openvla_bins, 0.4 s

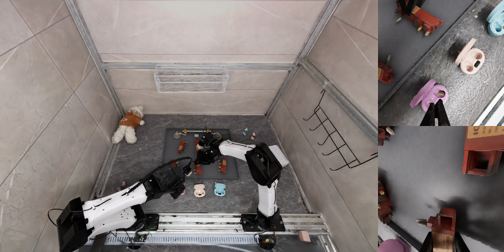R 58 229 945, -50 57 65, 85 19 49, 24. L -42 305 787, 40 30 87, 67 55 -50, 4. Camera 902, 1 -64 -77

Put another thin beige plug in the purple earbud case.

128 128 128 128 128 128 50 124 141 138 129 128 127 0
